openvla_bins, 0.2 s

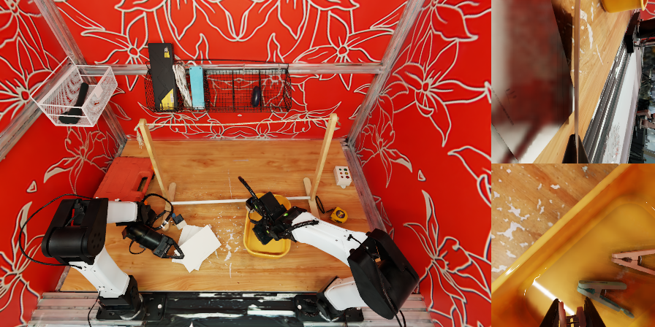R 56 238 848, -28 35 89, 76 -48 43, 19. L -223 316 813, 79 57 24, 42 -21 -88, 0. Camera 871, -1 -64 -77

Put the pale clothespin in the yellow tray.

128 128 128 128 128 128 33 128 128 127 128 128 128 0
